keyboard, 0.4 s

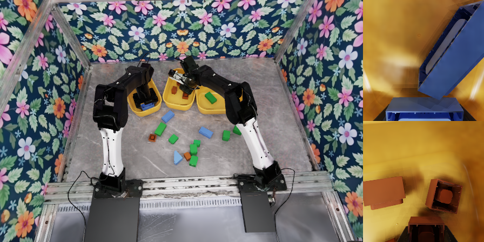R 7 861 678, -29 87 40, 46 -24 86, 31. L -187 864 561, 0 100 0, 92 0 39, 63. Camera 896, -1 88 48, 100 1 0

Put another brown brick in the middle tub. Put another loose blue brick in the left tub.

R> d1 r27 i2 e1 j1 z17 L> r4 i1 z14
